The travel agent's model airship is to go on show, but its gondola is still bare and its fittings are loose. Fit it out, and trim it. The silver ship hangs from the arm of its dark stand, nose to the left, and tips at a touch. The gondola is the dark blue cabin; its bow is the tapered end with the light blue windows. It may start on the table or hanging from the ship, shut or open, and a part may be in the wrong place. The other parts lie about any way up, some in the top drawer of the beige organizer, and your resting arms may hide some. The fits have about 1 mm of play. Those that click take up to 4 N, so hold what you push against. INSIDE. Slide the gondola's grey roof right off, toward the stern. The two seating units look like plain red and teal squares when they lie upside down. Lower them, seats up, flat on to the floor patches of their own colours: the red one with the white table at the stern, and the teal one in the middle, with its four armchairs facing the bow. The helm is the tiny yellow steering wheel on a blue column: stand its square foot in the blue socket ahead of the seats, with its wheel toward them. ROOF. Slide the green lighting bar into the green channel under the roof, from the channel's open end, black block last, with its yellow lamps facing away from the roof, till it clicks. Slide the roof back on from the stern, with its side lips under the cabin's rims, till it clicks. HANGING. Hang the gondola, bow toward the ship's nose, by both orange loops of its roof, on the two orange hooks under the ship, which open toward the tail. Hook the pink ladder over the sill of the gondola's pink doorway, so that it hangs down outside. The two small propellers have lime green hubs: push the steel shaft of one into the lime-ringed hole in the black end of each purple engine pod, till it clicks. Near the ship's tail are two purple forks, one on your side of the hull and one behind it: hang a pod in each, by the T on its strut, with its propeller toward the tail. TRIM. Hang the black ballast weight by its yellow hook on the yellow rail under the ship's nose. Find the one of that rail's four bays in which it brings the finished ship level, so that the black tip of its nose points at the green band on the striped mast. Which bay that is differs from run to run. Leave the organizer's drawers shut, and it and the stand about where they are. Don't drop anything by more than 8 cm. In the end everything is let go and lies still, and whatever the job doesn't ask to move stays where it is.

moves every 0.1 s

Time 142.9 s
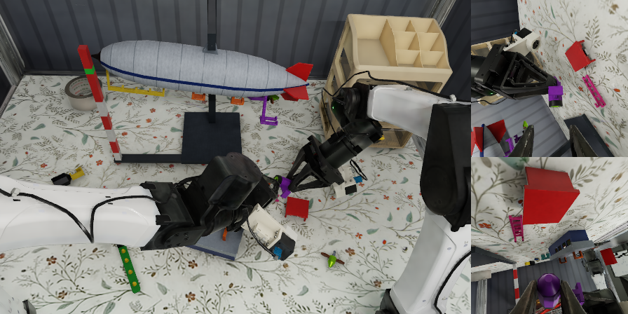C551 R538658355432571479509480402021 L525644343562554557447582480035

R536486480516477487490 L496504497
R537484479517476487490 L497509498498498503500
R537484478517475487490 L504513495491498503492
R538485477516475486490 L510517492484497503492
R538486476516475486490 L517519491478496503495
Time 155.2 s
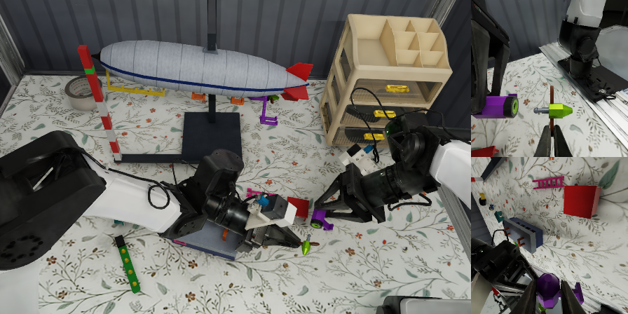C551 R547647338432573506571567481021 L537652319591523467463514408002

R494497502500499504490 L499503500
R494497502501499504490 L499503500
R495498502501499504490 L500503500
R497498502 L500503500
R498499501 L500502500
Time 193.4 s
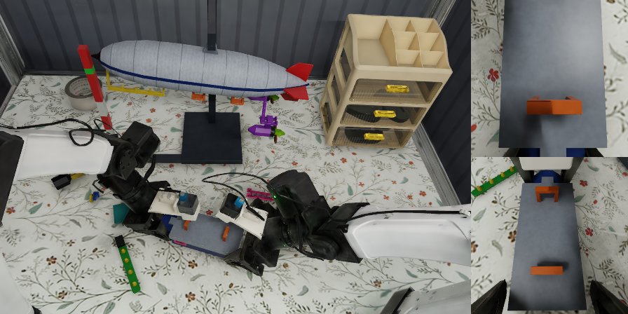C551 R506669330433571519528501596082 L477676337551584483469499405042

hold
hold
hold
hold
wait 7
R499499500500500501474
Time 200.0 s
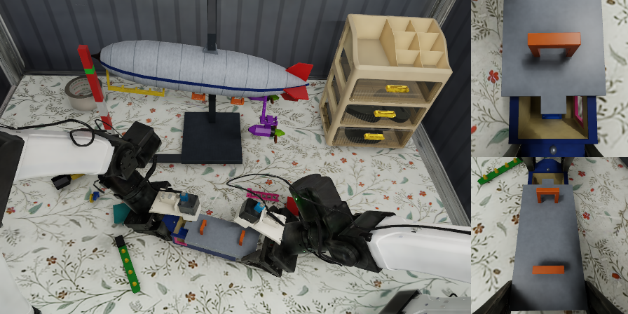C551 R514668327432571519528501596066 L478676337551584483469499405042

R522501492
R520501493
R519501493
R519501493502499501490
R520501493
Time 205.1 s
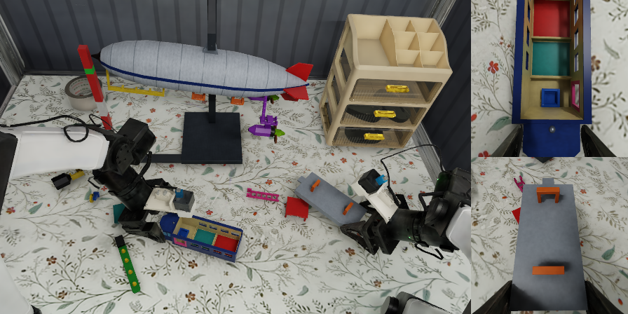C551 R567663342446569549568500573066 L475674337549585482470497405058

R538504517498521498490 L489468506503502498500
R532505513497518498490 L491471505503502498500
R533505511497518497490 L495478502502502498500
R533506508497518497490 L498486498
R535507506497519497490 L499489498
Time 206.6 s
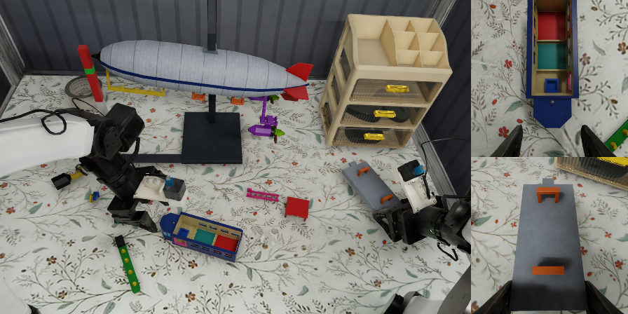C551 R589666350471572563591501540066 L472666339550585483469500405058

R507510494497505499490
R505510494497504499490
R504509494497504499490
R504509494497503499490
R504509494497503499490
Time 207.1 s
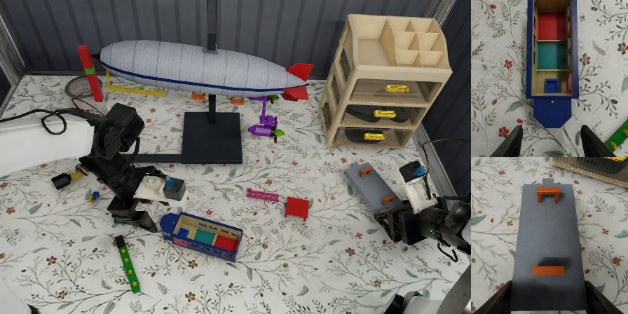C551 R590667349473573563592501538066 L472666339551585483469500405058

R503507495498503499490
R502505497
R501502498
hold
R501498501
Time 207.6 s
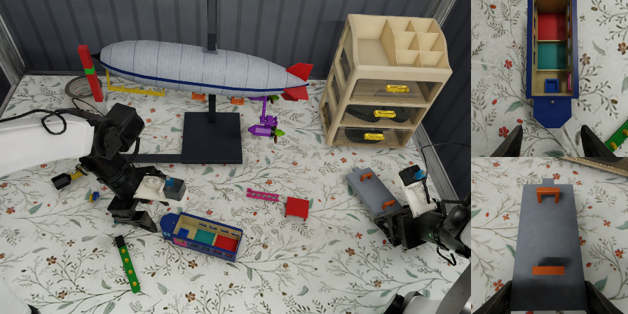C551 R591669348475574562593501536066 L472666339551585483469500405058

R500498501
hold
hold
hold
hold
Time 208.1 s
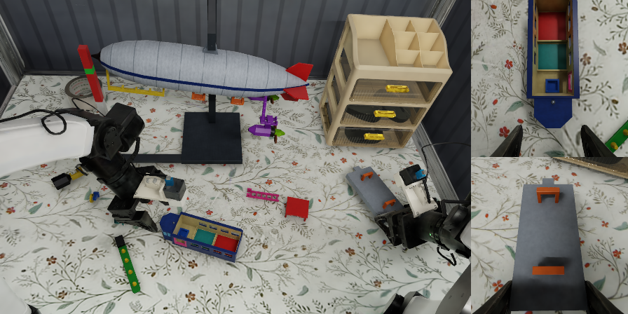C551 R591668348476574563593500536066 L472666339551585483469500405058

R500505500
R500509500
R499512500
R499510500
R500509501
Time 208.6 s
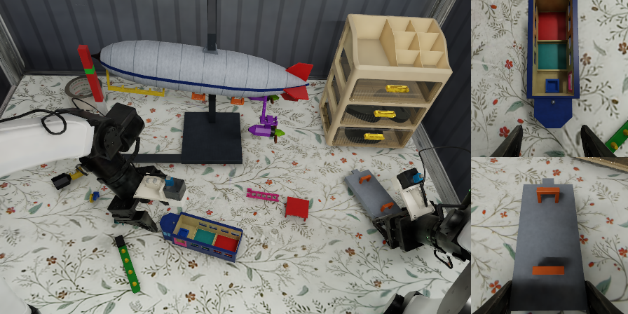C551 R591671348476574563593500536066 L472666339551585483469500405058

R501508501
R500511500
R499511500
R500509500499499501490
R500505501
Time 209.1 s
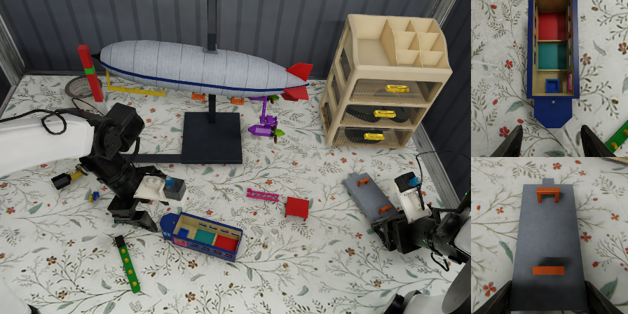C551 R591674348475574563593501536066 L472666339551585483469500405058

R500503501
hold
hold
R500504501
R500506501
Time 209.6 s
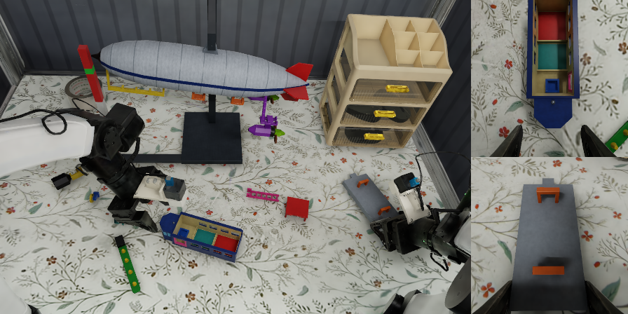C551 R591675348475574562593502536066 L472666339551585483469500405058

R500507501
R500508500
R499507499
R499505499
R498504497
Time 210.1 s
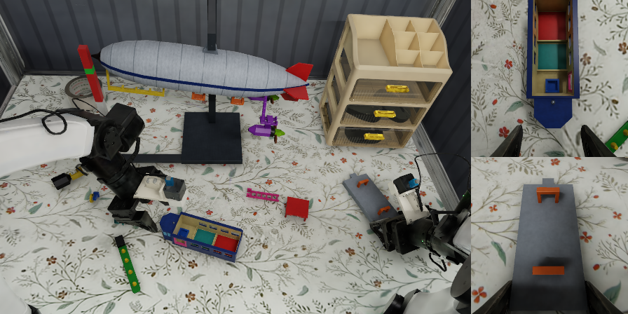C551 R592676349475574563593501536066 L472666339551585483469500405058

R497504497
R497504497
R497504497
R497504497
R497504496
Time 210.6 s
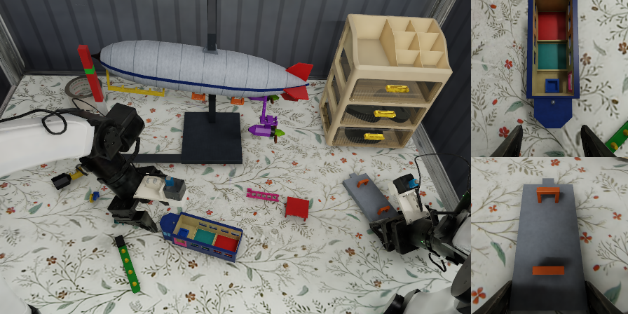C551 R592676349475573564593500536066 L472666339551585483469500405058

R498503496
R498503496
R498503497
R498503497
R500500500500500500490
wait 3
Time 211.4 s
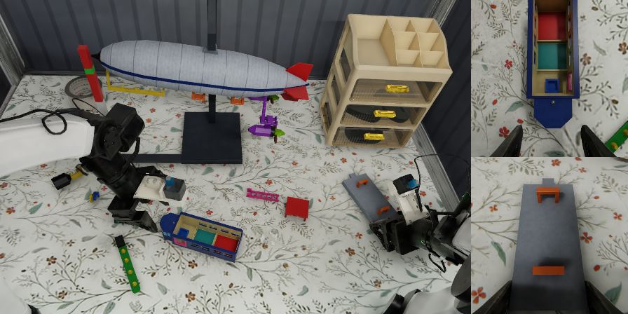C551 R591676349475573564593500537066 L472666339551585483469500405058

R500500500500500500522
R500500500500500500522
R500499501500500500516
R502498502
R502498502
R502498502
R502498502
R502498502
R502498502
R502498502
R502498502
R502498502
R502498502
R502498502
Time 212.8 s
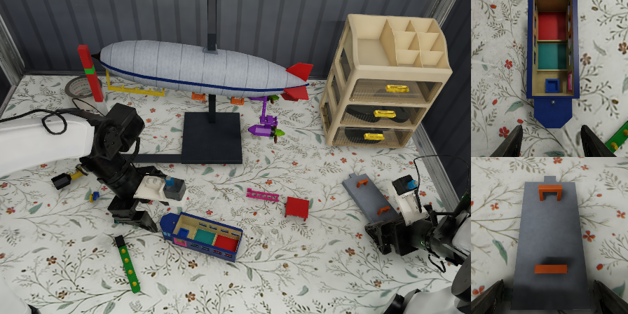C551 R591677349474573563593501537087 L472666339551585483469500405058

R501498502
hold
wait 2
R502494496
R503490491
R505483485
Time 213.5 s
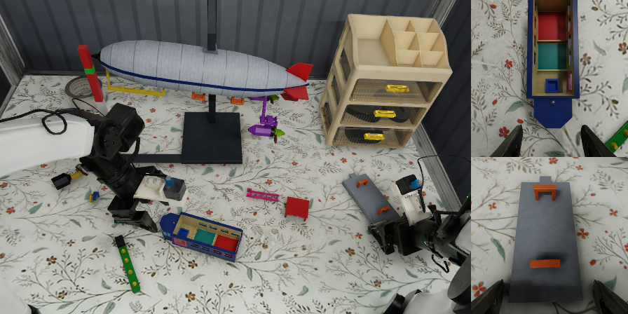C551 R593675348477574563594500535087 L472666339551585483469500405058

R504479482
R491475484500491502482
R479474488499484503482
R465476495499476504490
R457480500499473505500
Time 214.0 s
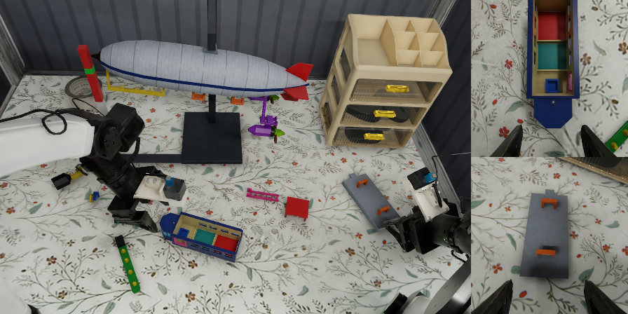C551 R593665345472574561589496545070 L472666339551585483469500405058

R450486503498470505500
R450490503498471506500
R452494503498471505500
R455497504499472505500
R456501505500472505500
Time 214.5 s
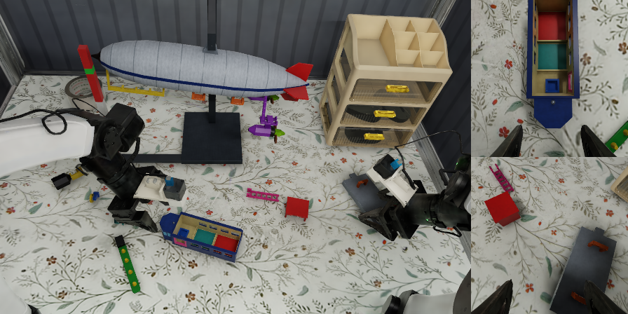C551 R576662348450575544566499575070 L472666339551585483469500405058

R457504506500472504500
R459505506500474504500
R464504506501477504500
R470504504501481504500
R475503502501484504500
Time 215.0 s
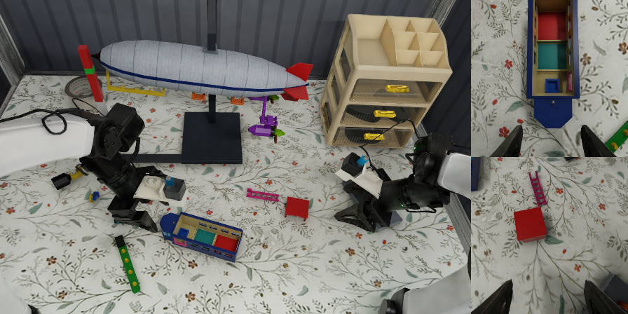C551 R562664350439575526540501592070 L472666339551585483469500405058

R478502502501487504500
R481501501501489504500
R483501500501491504500
R484501500500492504500
R485501500500492504500
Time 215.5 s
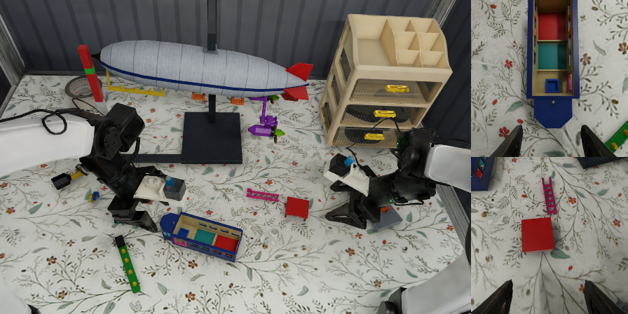C551 R558666351436574519530501595070 L472666339551585483469500405058

R485501500500493504500
R486501500500493504500
R489500498500495504500
R492499499500496504500
R493498498500498504500
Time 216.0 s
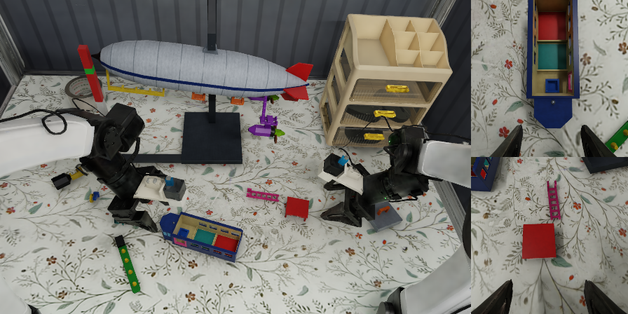C551 R555666352435574516524500597070 L472666339551585483469500405058

R494498498500498504500
R494499497500498504500
R494499497499498504500
R494499497499498503500
R496500497
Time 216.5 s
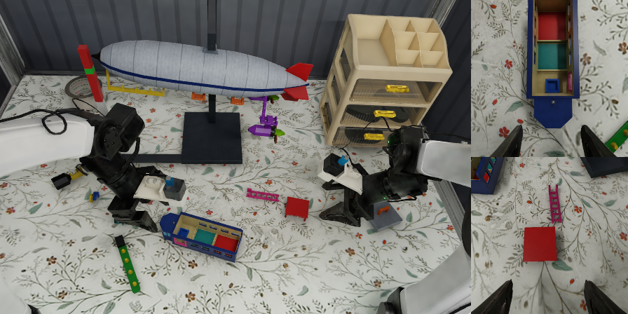C551 R554666352433572515522500597070 L472666339551585483469500405058

R497499498
R499500498
R500500498
hold
hold
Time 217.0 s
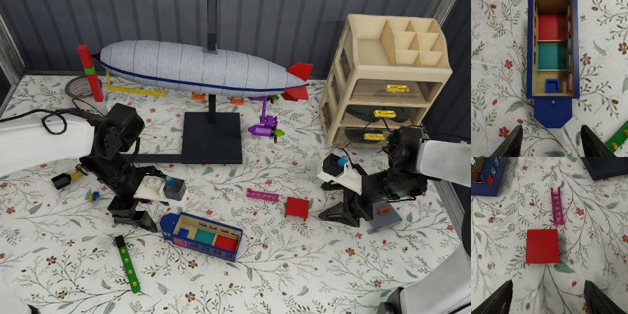C551 R553666351432572514522501598070 L472666339551585483469500405058

hold
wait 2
R496503500
R493505499
R491507498500499500500
R494507498
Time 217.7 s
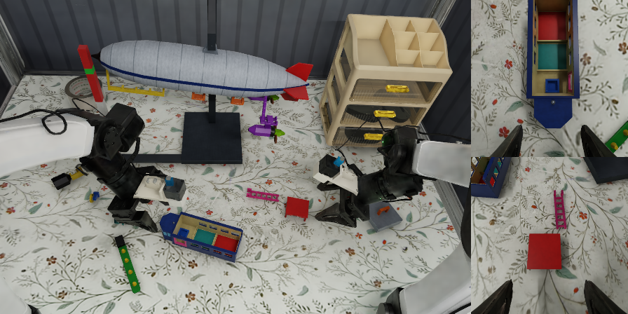C551 R552666351432572513520501598070 L472666339551585483469500405058

R495508498
R494509497
R493510496
R492510496498501501500
R495507499
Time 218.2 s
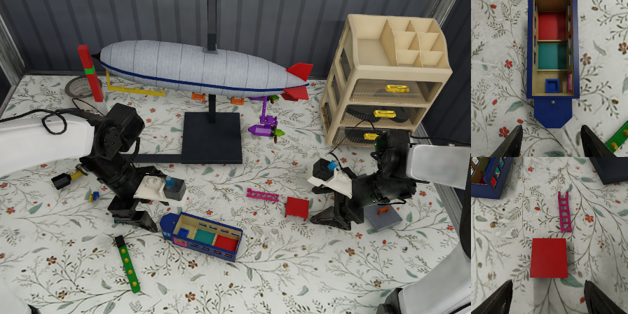C551 R549668350431572512518501598070 L472666339551585483469500405058

R497506499
R499505499
R499504498
R499504498
R499504497
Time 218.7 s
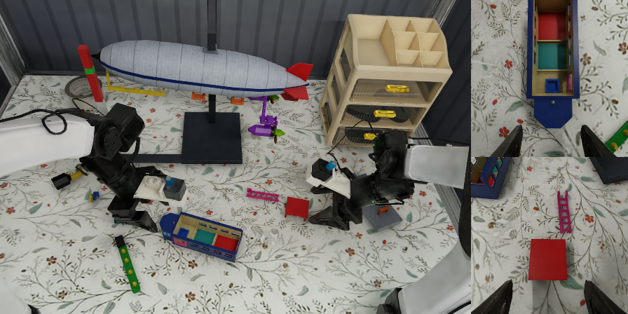C551 R548669350431571512519501598070 L472666339551585483469500405058

R499503498
R499501499
hold
hold
hold
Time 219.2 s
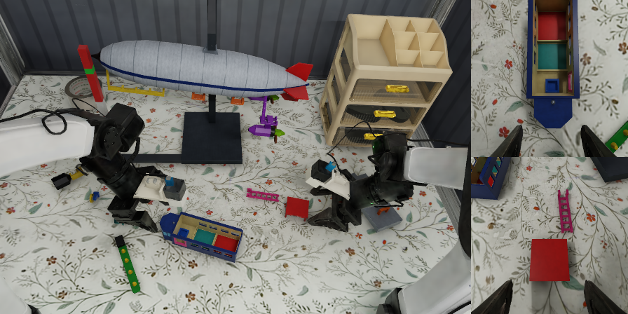C551 R548669350431571512520502598070 L472666339551585483469500405058

R496504501
R493506501
R492508502
R496506503
R497506504
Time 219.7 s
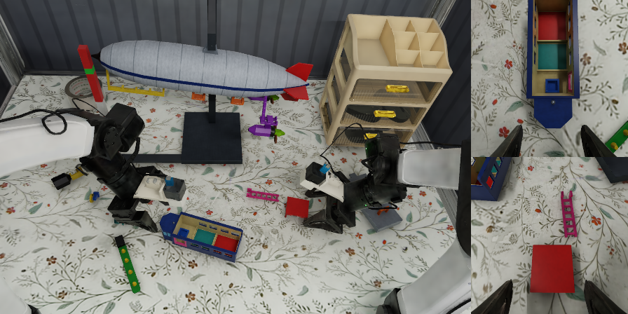C551 R546671350431571511519503598070 L472666339551585483469500405058

R496506504
R495507503
R495507503501500499500
R497506504
R499504503
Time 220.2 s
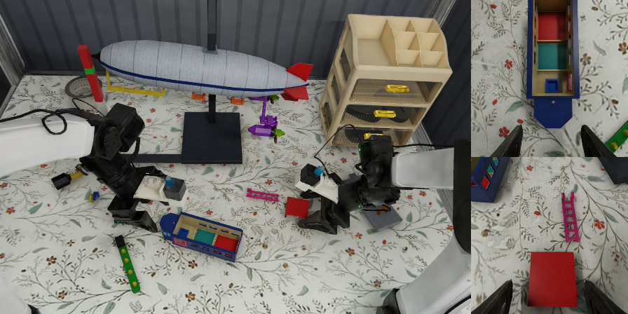C551 R543673350430571512519503598070 L472666339551585483469500405058

R501503503
R502502502
R502502502
R502502501
R502502501
R502502501
R502502501
R502501501
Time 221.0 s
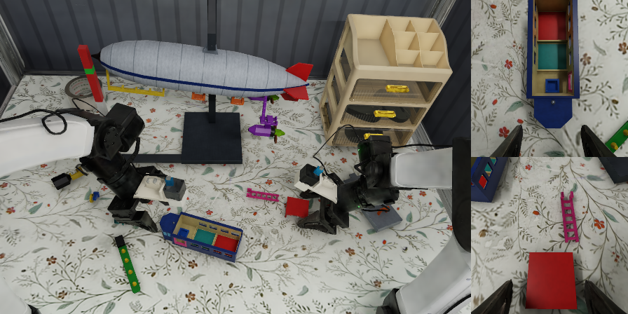C551 R543674350430571512519502598070 L472666339551585483469500405058

hold
hold
R501500501501501500465
R500499501501501500465
R500499500500500500482
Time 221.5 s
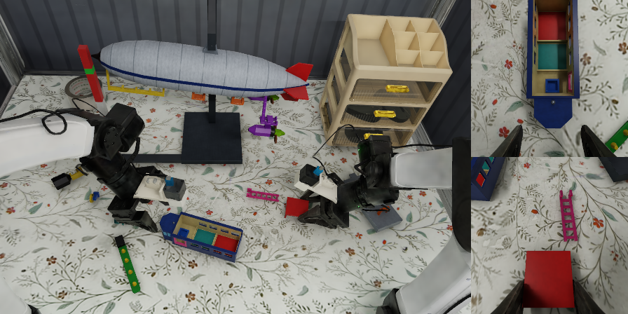C551 R544674351431571512519502598044 L472666339551585483469500405058

R500500499500500500492
R500500499500500500492
R500499500500500500492
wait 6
R500489500 L505496501496494496460
R500478500 L510492502493488492460
R497473500496506503490 L515488503491484488473
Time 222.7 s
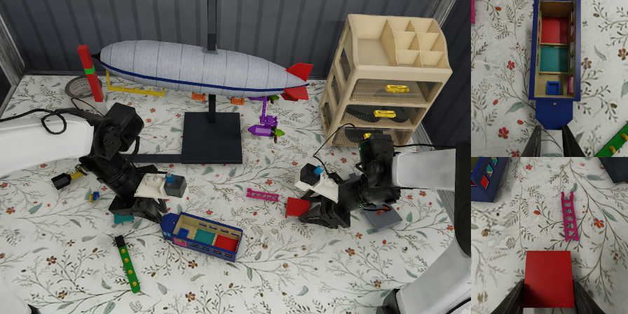C551 R544673350431572512520502598044 L472666339553583483472498404019

R495472503492511506490 L519486504490481486493
R492480502487515508490 L522484504489480484500
R489485502484517511490 L524481504489480484500
R487486503484518513490 L526477506490479483500
R486486503484519514490 L527475507491479482500
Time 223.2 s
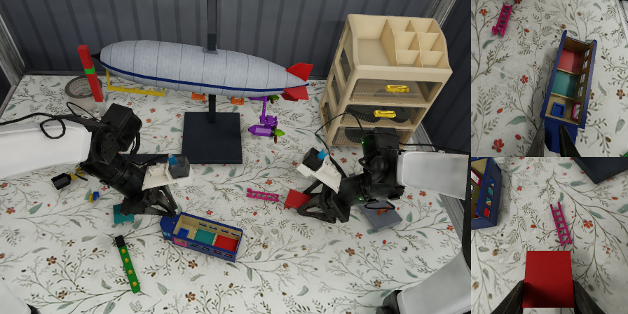C551 R542666351430569515538519590044 L480662340569571487497485401013

R485487503484519515490 L528474508491479482500
R485487503484519515490 L529474509492480482500
R485486505484518516490 L530474510492480482500
R485485506484517516490 L529474511493480482500
R485485506484517517490 L528474514493479482500
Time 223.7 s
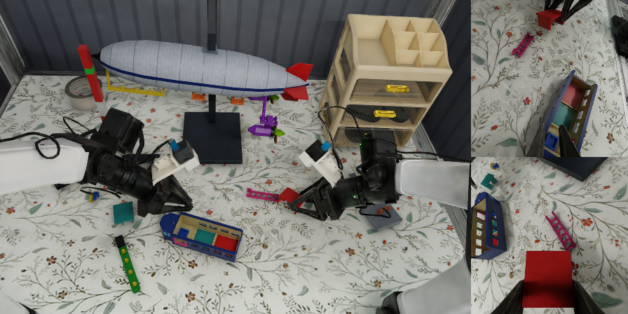C551 R539664352425564518554544572044 L488658342582558499519471406013

R485485505484516517490 L527474516494479482500
R485485505483516517490 L526475517495479481500
R485483506484515517490 L525475518496479481500
R485483506484514517490 L524476520497478481500
R486483506484513517490 L524476522498477481500
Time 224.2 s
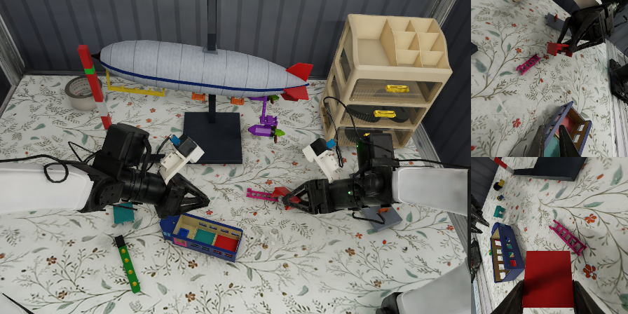C551 R535662353420556520559567545044 L497655344589544512534454418013

R486483506483512517490 L525478524498476481500
R486484506483512517490 L526482525498475481500
R485484505482511517490 L527486526497475482500
R485485504482511517490 L527486526497474481500
R486484505482510517490 L518482523501480484500
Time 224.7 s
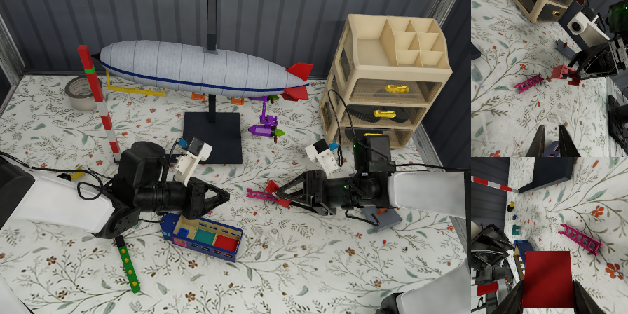C551 R532660354415548521551584515044 L507657348589534530545440434013

R486484505482509517490 L509479520504485488500
R487484506482509517490 L501478516506490491500
R486485505481508516490 L500481513506493493500
R487487504480507516490 L500485509505495495500
R487488504480506516490 L500487507505496496500
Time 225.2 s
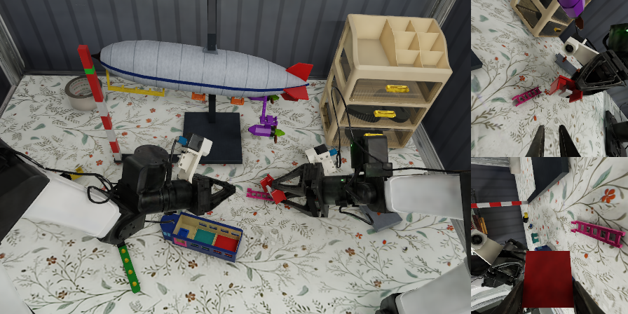C551 R529657355411539521537592485044 L509654351589527537546437437013

R487488504479506516490 L499490505505497497500
R487488503479505516490 L500492503504498498500
R486487503479504515490 L500494501
R487487503479504515490 L501496500
R490489503486502511490 L500497500
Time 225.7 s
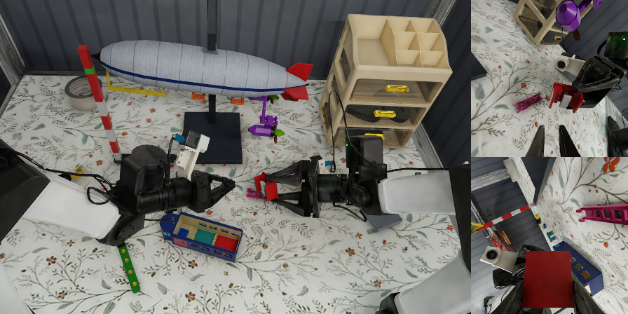C551 R526656355407532520521588457044 L508652352588524541546438436013

R490489503486502511490
R490489503485501511490
R491490502489500510490 L501499498
R491490501487500510490
R490489502486501510490
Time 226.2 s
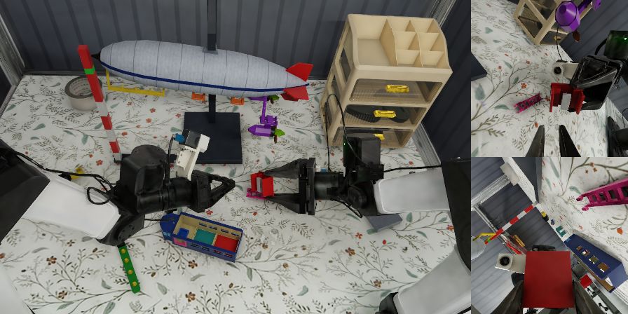C551 R523654356405527518510578439044 L508652353588524541546438436013

R491491501489500509490
R493493501494499507490
R496494501499499505490
R496494501502498503490
R497495500503498502490
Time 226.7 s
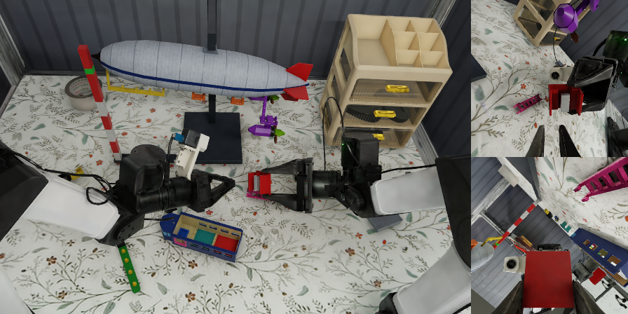C551 R522653356404523517504570429044 L508651353588524541546439436013

R497495500504497502490
R497496501504498502490
R498497501503498501490
R499498501
R500498501
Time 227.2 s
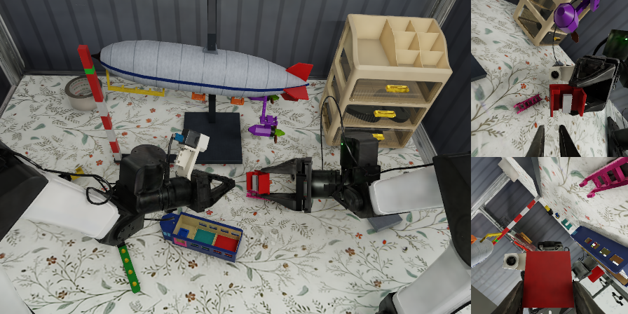C551 R521653356403521515504572430044 L508651352588524541546438436013

hold
R500499502
R500499502
hold
hold
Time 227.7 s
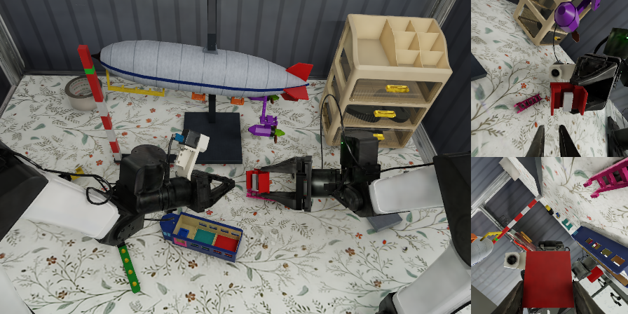C551 R521652356403520515505573432044 L508652352588524541546438436013

hold
hold
hold
hold
hold
